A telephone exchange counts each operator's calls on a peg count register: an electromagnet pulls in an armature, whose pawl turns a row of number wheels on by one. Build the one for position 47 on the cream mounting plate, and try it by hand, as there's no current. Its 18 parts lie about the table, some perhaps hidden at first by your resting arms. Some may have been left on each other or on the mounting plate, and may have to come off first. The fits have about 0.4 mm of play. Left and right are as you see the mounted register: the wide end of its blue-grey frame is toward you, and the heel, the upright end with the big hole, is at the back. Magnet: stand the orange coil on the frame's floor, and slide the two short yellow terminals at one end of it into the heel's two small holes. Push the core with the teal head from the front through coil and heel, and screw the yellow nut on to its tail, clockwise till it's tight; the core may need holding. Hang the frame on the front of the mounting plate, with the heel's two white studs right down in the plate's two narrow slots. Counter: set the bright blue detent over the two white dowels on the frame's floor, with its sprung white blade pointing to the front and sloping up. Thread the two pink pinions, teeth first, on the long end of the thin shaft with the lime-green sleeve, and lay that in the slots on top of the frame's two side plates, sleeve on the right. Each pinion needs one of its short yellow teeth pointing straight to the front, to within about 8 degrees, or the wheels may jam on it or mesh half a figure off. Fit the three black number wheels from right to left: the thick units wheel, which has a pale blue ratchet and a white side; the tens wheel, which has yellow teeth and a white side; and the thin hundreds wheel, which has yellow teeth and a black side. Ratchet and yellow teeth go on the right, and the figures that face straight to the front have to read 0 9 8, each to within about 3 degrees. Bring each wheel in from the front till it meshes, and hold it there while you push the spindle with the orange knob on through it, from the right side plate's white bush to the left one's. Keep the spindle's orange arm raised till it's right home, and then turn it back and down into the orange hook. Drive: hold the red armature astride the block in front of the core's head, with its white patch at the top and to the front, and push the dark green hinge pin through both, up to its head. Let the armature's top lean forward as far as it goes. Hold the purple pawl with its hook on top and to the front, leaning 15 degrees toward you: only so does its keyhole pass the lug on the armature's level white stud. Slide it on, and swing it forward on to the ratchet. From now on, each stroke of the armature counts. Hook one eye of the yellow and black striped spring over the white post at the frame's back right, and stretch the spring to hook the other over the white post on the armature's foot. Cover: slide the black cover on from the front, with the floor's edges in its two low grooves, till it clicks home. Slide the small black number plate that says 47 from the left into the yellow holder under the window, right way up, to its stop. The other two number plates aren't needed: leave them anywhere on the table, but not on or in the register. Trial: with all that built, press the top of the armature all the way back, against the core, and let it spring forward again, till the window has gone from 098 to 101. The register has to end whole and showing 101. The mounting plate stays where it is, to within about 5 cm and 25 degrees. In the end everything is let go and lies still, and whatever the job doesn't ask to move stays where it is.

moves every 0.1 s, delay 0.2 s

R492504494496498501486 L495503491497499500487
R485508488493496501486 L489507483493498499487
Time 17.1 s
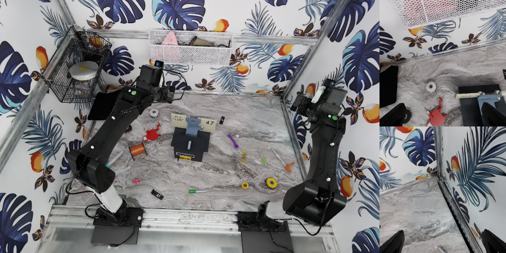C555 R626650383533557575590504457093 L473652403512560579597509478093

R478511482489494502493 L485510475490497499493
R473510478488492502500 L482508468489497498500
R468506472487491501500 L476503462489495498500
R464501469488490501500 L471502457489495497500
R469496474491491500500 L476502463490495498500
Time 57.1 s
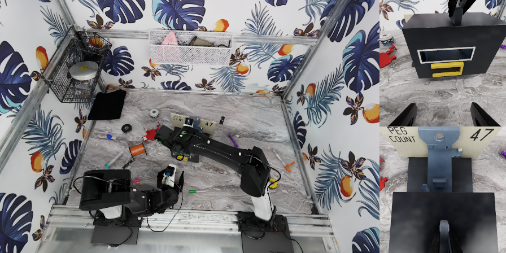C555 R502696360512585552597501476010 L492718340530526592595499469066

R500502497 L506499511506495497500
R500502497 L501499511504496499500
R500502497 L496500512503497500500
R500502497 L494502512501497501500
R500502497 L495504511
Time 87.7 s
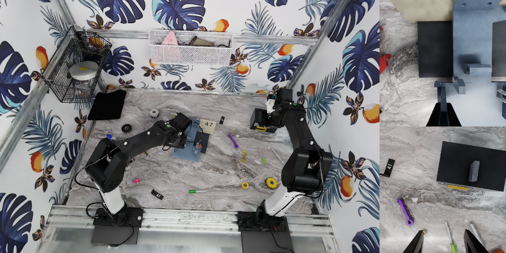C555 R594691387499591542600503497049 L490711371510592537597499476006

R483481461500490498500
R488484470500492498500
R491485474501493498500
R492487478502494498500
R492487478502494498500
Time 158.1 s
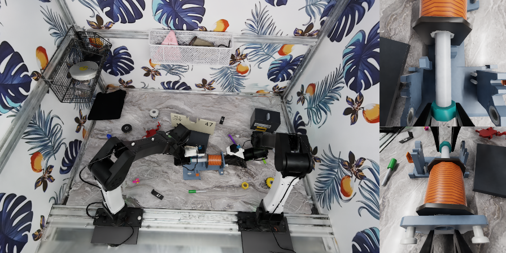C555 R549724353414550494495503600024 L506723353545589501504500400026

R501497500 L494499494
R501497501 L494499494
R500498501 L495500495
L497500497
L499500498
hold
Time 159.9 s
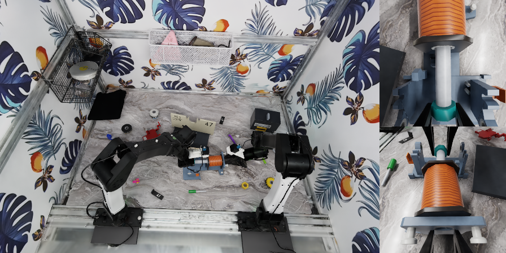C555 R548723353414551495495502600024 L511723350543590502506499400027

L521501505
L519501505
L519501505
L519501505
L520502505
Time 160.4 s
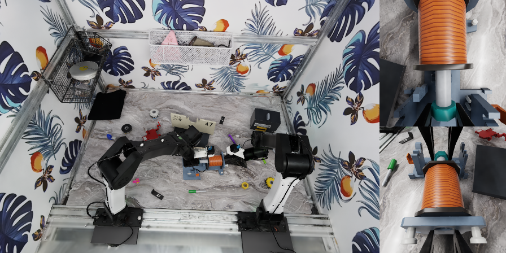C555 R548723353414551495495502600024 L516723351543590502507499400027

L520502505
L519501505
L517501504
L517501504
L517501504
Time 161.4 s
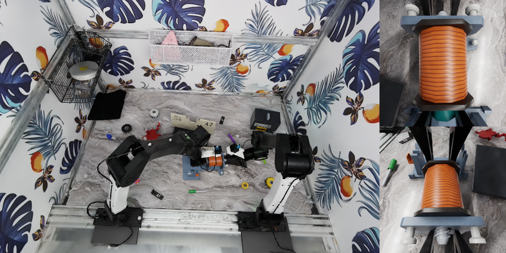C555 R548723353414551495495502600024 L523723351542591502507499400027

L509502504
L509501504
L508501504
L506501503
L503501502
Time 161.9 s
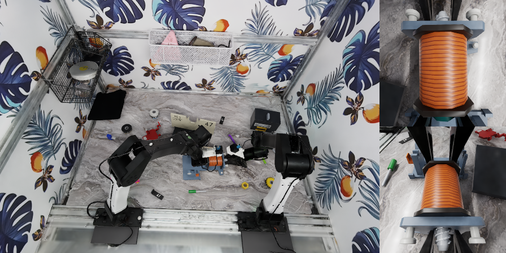C555 R548723353414551495495502600024 L525723352543590502506499400027

L503501502
L503501502
L503501502
L503500501
L502500501
L502500501
L502500502
L502500501
L502500501
L502500501
L502500501
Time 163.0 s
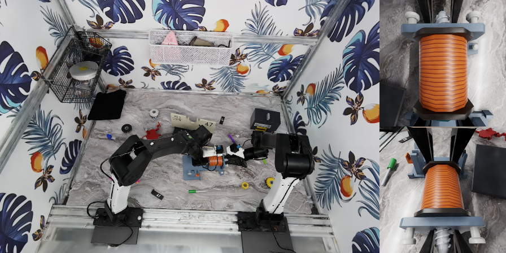C555 R549723353414551495495502600024 L525723352543590501506498400026

R493500502501501500500 L495500501
R486501504 L487500501
R480500503 L481500500
R474500501 L476499497
R472499497 L474499495
R472499495499500503500 L474499494
R474498495499500503500 L475499493
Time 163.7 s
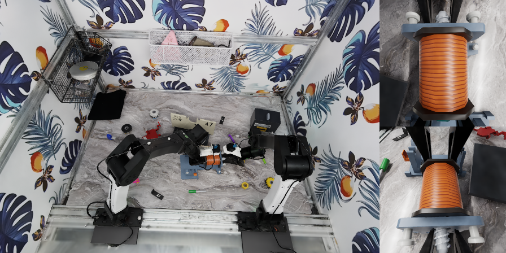C555 R544724355416554497496500600024 L520723353544590502507499400026

R476498495499499504500 L477499493
R479497495499499504500 L480499494
R484497496499499504500 L485499494
R485497495499499504500 L486499493
R485496494499498504500 L485499493
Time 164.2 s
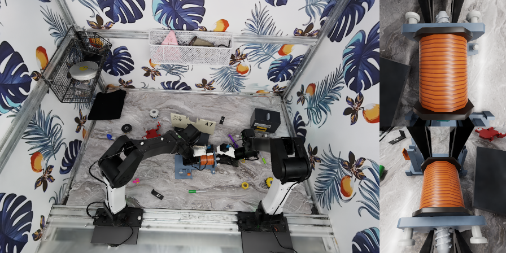C555 R538724354416554497497501600024 L514723353544590502506499400026

R483496492500497504500 L484499493
R482496492500497504500 L483499493
R484496492500497504500 L485499492
R487496493500497504500 L488499492
R489496493500497504500 L490499493
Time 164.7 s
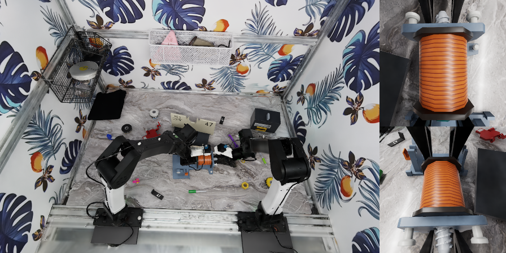C555 R535724354416554497497501600024 L511723353544590502506500400026

R491496494500498504500 L491499493
R491496494500498504500 L492499493
R491496494500497504500 L492499493
R491496494500497504500 L492499493
R492496494500497503500 L493499494
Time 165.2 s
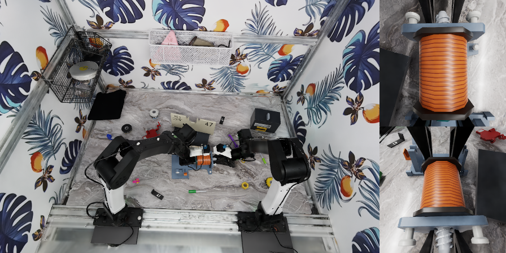C555 R534724354416554497497501600024 L511723353544590502506500400026

R494496496500498503500 L495499495
R496496497500499503500 L496499497
R497497498500499503500 L498499497
R498497498 L498499498
R498497499 L499499498
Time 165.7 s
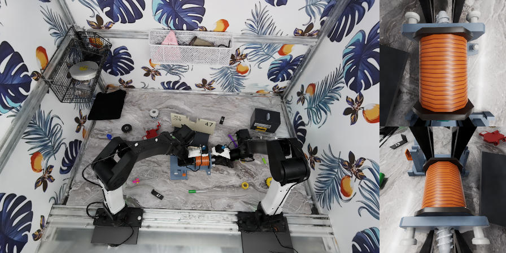C555 R533724353415553495495501600024 L509723352544590502506499400026

R499497500
R499498500
R500498501
hold
hold
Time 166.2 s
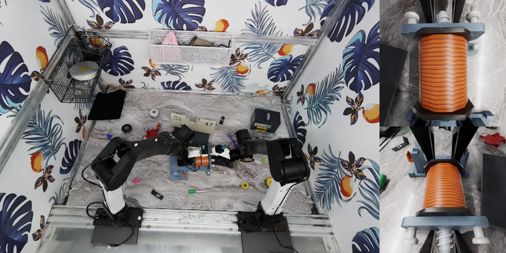C555 R532724352415552495495502600024 L509723351543590502506499400026

hold
R509499499
R519498496500498500500
R528499497500499497500
R535502500500500493500
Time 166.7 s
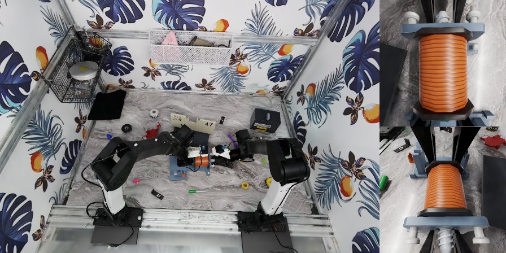C555 R533723351413549493493501600024 L509723351544590501506498400026

R537508498501500483521 L499500503
R537511494503499476521 L499500503
R534513490504498470512 L499500503
R533514489505498467500 L499500502
R533517488504498466500 L499500502
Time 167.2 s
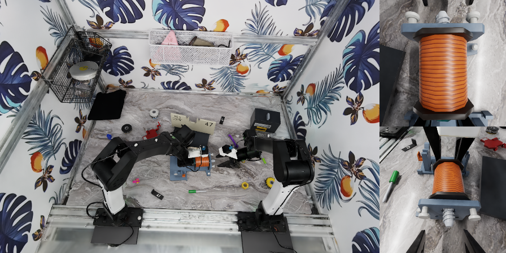C555 R540719350416555494491498600044 L509723351544590501505498400026

R533520485503499465500 L500500502
R535521483502499464500
R537520483502500464500
R538518485502501464500
R539518486503502464500
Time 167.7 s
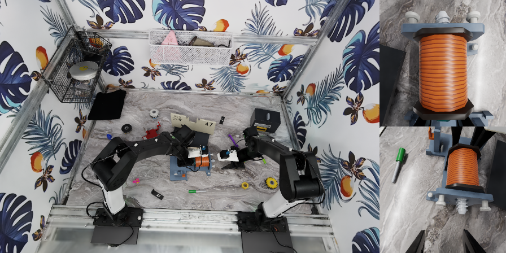C555 R544718345434575496484491598045 L509723351544590501506498400026

R540517486503503464500
R541515487504503464500
R542513489504503464500
R542512490505504464500
R543511490505504464500
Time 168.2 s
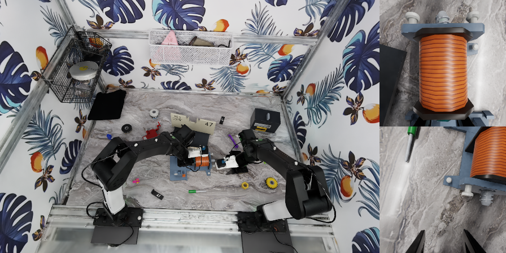C555 R549718338457590499476490597045 L509723351544590501506499400026

R544510490506504464500
R545508492507504464500
R545506493508505464500
R544505494509504464500
R543503495510504465500
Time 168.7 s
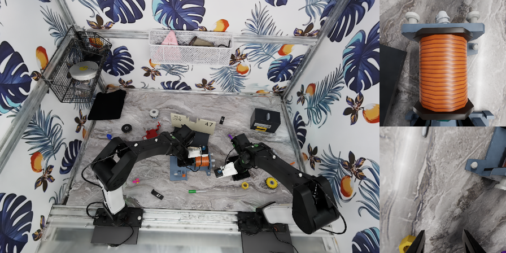C555 R554719332484599503469492595045 L509723351544590501506499400026

R543501495511504465500
R543499496511504466500
R539498502510505472500
R537498503510505474500
R535497504510504475500
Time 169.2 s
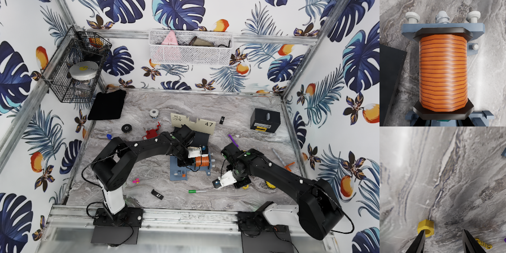C555 R559720326509599507464496593045 L509723351544590501506499400026

R533497502510503475500
R532496505509503478500
R531497505509502478500
R530497504509501478500
R529497502509500477500
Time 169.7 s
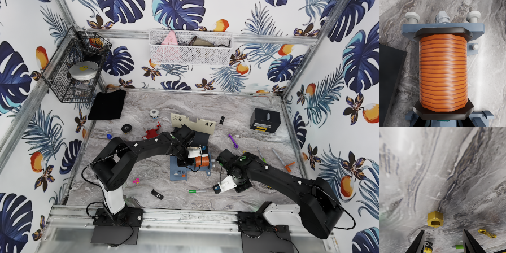C555 R562720323522597511463498593045 L509723351544590501506499400026

R528497505509501478500
R526497508509502481500
R525496511509502484500
R523496512508502486500
R522495512508501487500
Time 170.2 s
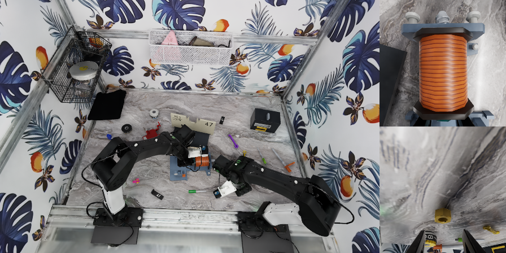C555 R563720321530594513461500592045 L509723351544590501506499400026

R522495512508501487500
R520496512507501488500
R516496511507500490500
R512495510506500492500
R509495509505499494500
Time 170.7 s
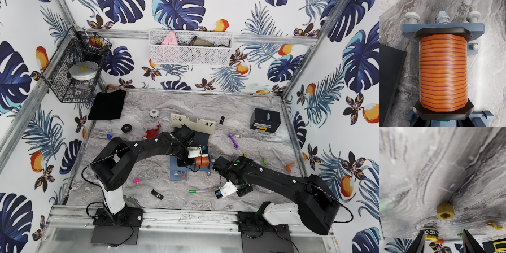C555 R567720321537592514462501592045 L509723351544590501506499400026

R506496507504499496500
R503498505503499498500
R500499502
hold
hold
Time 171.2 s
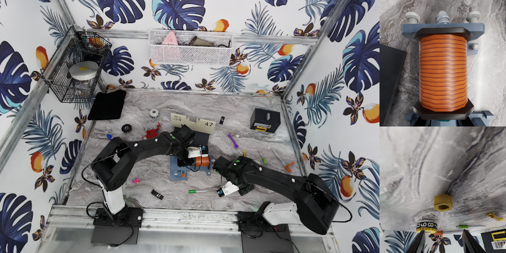C555 R569719323542589519461499592045 L509723351544590501506499400026

hold
R498510503500500502500
R498519506501500503500
R497518506501500503500
R497518506501499503500
R496516507501499503500
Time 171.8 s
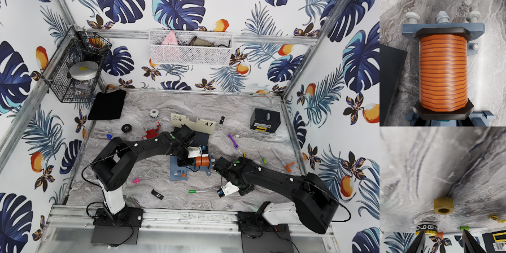C555 R571723323543589518462500593045 L509723351544590502506499400026

R498515505
R499513504
R499511504
R499509504
R499508504
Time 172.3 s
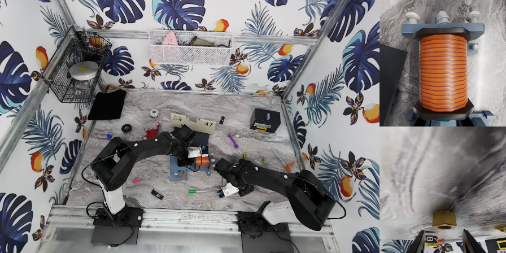C555 R571728324542589518463499593045 L509723351544590502506499400026

R499508505
R499507504
R500507503499499501500
R500508503
R500507503
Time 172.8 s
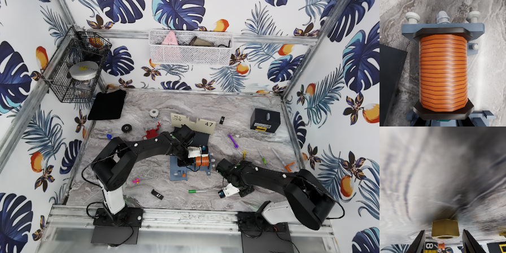C555 R572730324541589518463499593045 L509723351544590502506499400026

R499505502
R497502502
R497502502
R497502502
R497502502
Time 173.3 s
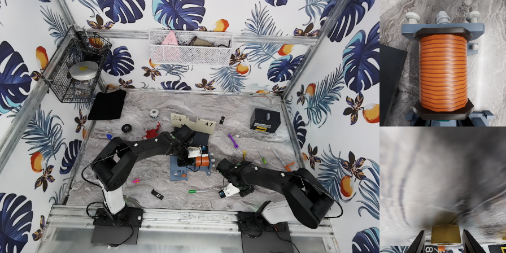C555 R573731324542589517463499593045 L509723351544590502506499400026

R498501501
hold
hold
R499500500500500500470
R499500500500500500470
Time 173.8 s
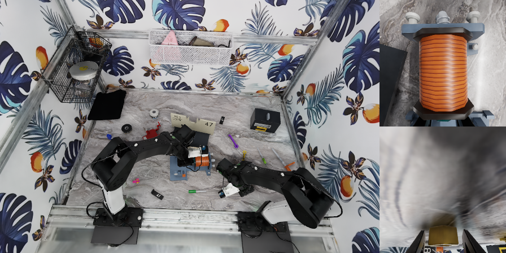C555 R573732325541589518462499592045 L509723351544590502506499400026

R500500499500500500485
R500500499500500500486
R500500499500500500486
R500500500500500500486
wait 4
R500489498498499501490
R499478497497497502490
R494478501498496506490
R489481507501495510490
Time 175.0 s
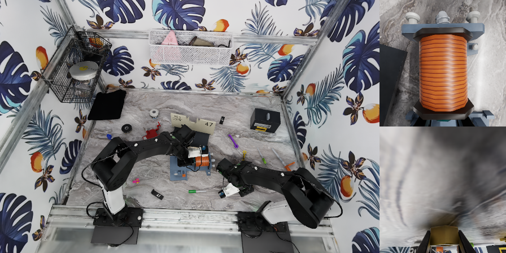C555 R573731324541590517461500592030 L509723351544590502506499400026

R488489509501495512490
R486491510502494513490
R482493514504493518490
R478493517506492521490
R477495518506491524490
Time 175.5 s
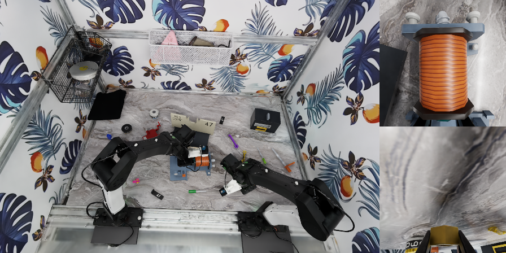C555 R570726327528594521458492590030 L509723351544590502506499400026

R476496517506490525490
R475495517506489525490
R473493518507488526490
R473492519508488526490
R473491520509488526490
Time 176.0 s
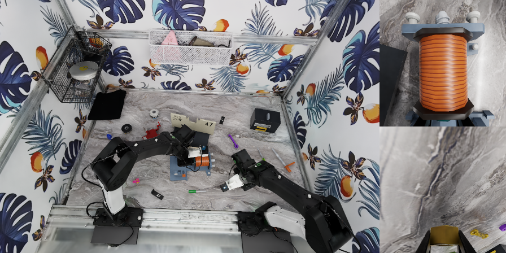C555 R566725332501596527457476587030 L509723351544590502506499400026

R473489520510488526490
R472487521511488527490
R472485521511488527490
R473484522512488527490
R473484522512488527490
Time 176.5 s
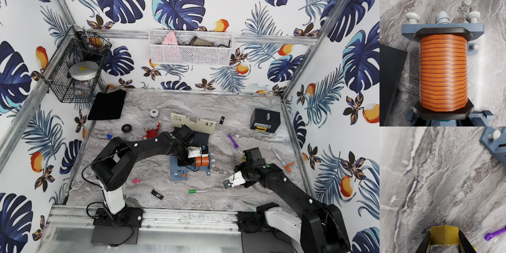C555 R561725337473591532460459582030 L509723351544590502506499400026

R474485521512489526490
R475484520512489526490
R476482521512489527490
R477481521513489527490
R477481521513489527490
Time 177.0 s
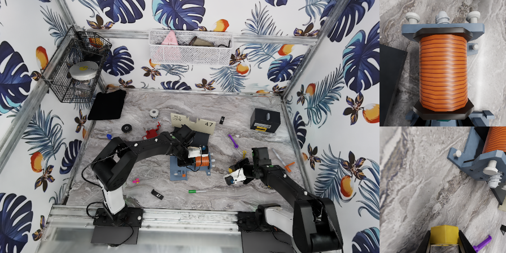C555 R556725342447577535468443576030 L509723351544590502506499400026

R478480520514489526490
R479479520514489526490
R481479519514490526490
R482480518513491526490
R483481516512491525490
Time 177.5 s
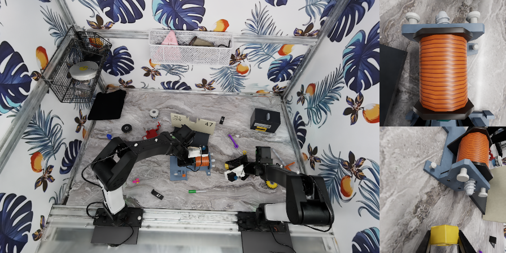C555 R550724348426557535480430569030 L509723351544590502506499400026

R484481515511492523490
R485482513511493520490
R486483510510494517490
R487484507510495513490
R488484505510496510490
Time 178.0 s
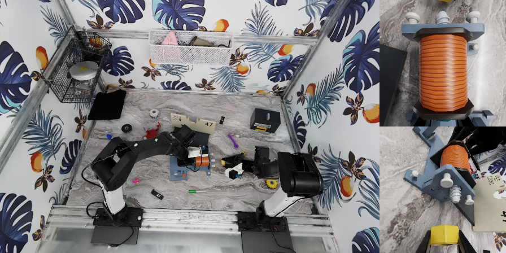C555 R546724352413536534492423563030 L509723351544590502506499400026

R488485503509496508490
R488487502509496506490
R489488501508496505490
R489489500508497505490
R489491499508497504490
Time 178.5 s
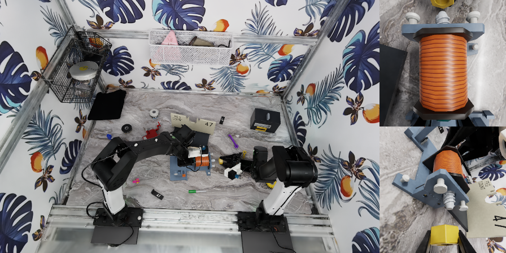C555 R543723353411529535496418557030 L509723351544590502506499400026

R489492499507497504490
R492492501506498503490
R494492502505499502490
R496493502504499502490
R497494502503499502490
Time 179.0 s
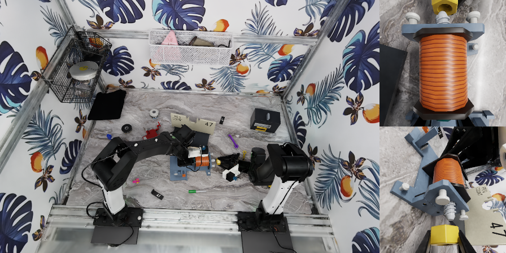C555 R541723352410525534497415553030 L509723351544590502506499400026

R497495502
R497495501
R498495501
R498496501
R498497500
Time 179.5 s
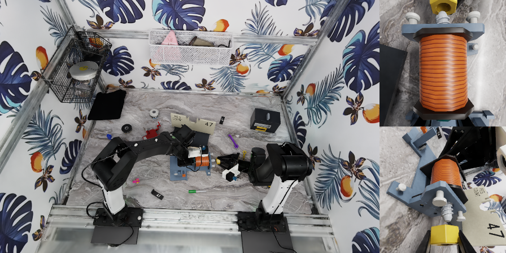C555 R540722353409524535497414551030 L509723351544590502506499400026

R498498499
hold
hold
hold
hold
